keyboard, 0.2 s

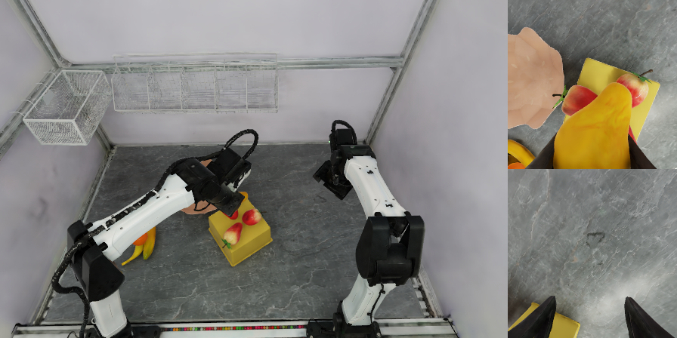R 238 727 520, 0 95 31, 75 21 -63, 66. L -75 681 436, 16 91 39, 80 11 -58, 50. Camera 892, 0 77 63, 100 1 0

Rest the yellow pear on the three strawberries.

L> d5 f8 s8 i1 q1 l1 x5
